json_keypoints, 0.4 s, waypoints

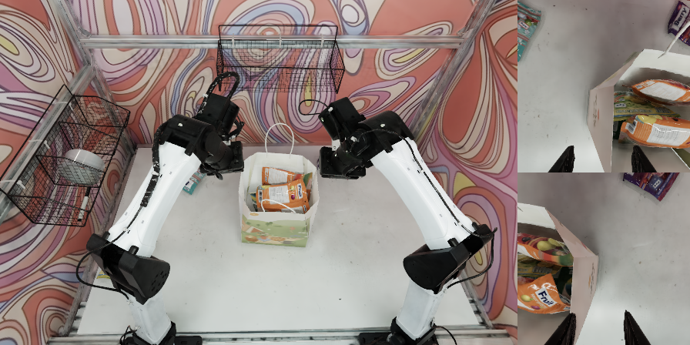R 350 -137 306, 41 3 -91, -5 -100 -6, 35. L 368 122 315, 45 -20 -87, -2 -98 21, 43. Camera -124 60 880, 64 -1 -77, -2 -100 0
{"right": {"points": [300.8, -140.7, 416.0, 350.9, -109.4, 308.0, 348.3, -164.6, 304.9]}, "left": {"points": [313.1, 145.8, 419.7, 366.9, 91.5, 322.0, 368.2, 153.3, 308.8]}}

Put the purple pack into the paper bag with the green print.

{"right": {"points": [308.0, -184.3, 417.5, 360.8, -148.1, 312.2, 360.6, -204.4, 307.8]}, "left": {"points": [304.1, 204.6, 415.4, 358.5, 160.5, 312.8, 355.5, 223.9, 303.9]}}
